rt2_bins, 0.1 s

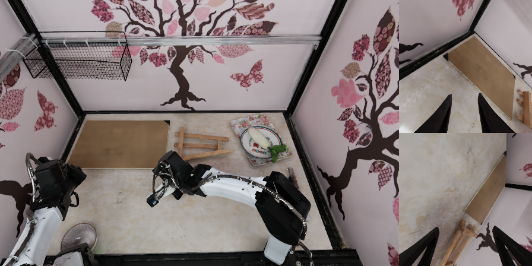R 273 63 130, 42 50 -75, 48 58 66, 92. L 295 400 149, 77 25 -59, 55 -73 40, 44. Camera -126 -52 873, 64 -2 -77, -3 -100 1

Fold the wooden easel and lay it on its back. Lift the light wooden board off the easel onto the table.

1 128 128 128 128 128 128 1 128 128 128 128 128 128 135
